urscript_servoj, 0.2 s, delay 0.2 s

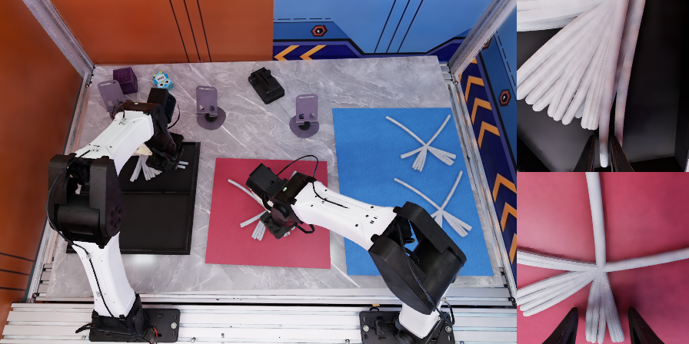R joints 48 112 72 -46 1 8, 244 -30 20, 6 6 -100, 67 -75 0, 47. L joints -6 124 92 -58 0 -82, 403 261 22, 0 -1 -100, 97 -26 0, 15. Camera 18 4 863, 40 3 -92, 1 -100 -2
servoj([0.8461, 1.9613, 1.2625, -0.7943, 0.0218, 0.1330]) # right
rq_move(127) # right
servoj([-0.1019, 2.1701, 1.5986, -1.0053, 0.0036, -1.4240]) # left
rq_move(214) # left

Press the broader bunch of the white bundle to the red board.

servoj([0.8435, 1.8791, 1.2663, -0.8023, 0.0195, 0.1315]) # right
rq_move(125) # right
servoj([-0.1036, 2.1000, 1.6051, -1.0187, 0.0034, -1.4266]) # left
rq_move(216) # left
